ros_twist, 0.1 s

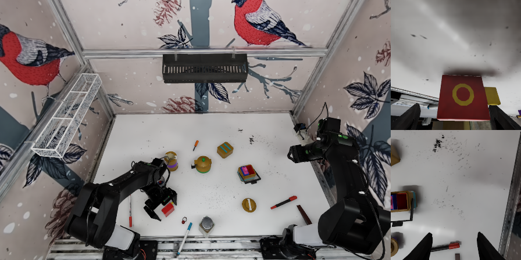R 312 -375 190, 41 8 -91, 17 -99 -1, 53. L 139 173 42, -33 -33 -88, 72 -69 -1, 83. Camera -119 49 883, 64 0 -77, -1 -100 -1

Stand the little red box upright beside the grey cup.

right_twist: {linear: {x: 0.002, y: 0.004, z: 0.002}, angular: {x: 0.01, y: -0.03, z: 0.03}}
right_gripper: {position: 0.052}
left_twist: {linear: {x: 0.000, y: 0.000, z: 0.000}, angular: {x: 0.00, y: 0.00, z: 0.00}}
left_gripper: {position: 0.084}
